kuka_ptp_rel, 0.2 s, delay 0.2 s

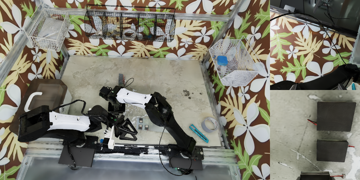R joints 64 135 111 -62 -1 57, 198 122 29, -1 6 -100, 12 -99 -7, 28. L joints -66 65 15 65 50 63, 0 -8 273, -46 -87 17, -31 -2 -95, 43. Camera -169 -16 926, 52 3 -85, 9 -100 2

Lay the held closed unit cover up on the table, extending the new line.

R: PTP_REL {A1 0.11, A2 -0.25, A3 -0.36, A4 0.34, A5 0.09, A6 0.11}
R: GRIP(14.7)
L: GRIP(42.6)
